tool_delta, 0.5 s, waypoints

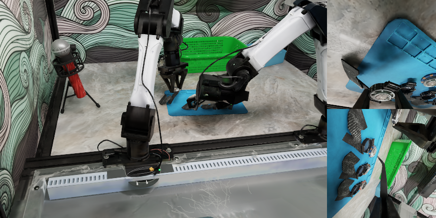R 183 459 910, -12 39 91, -34 -88 33, 8. L 55 502 1008, 14 97 -20, 79 1 61, 36. Camera 557, 1 51 86, 100 -2 0

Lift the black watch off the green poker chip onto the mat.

R555515528513495489492 L510499526502502508495
